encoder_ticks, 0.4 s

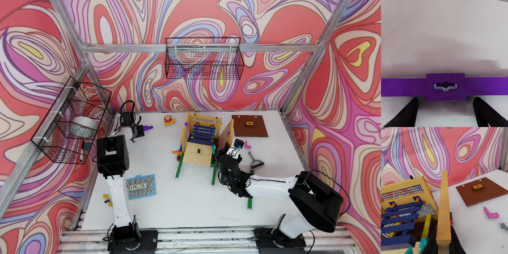R joints 49 90 37 35 57 31, 354 -117 186, 97 -18 -16, -22 -94 -28, 12. L joints 7 132 93 -15 -5 -5, 562 396 19, 56 16 -81, 27 -96 0, 68. Camera -119 63 905, 63 -1 -77, -2 -100 -1
2609,3077,2474,2447,2700,2401,12,2129,3555,3110,1879,1996,1990,68

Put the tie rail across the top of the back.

2609,3077,2474,2446,2700,2401,0,2129,3558,3113,1884,1997,1994,69
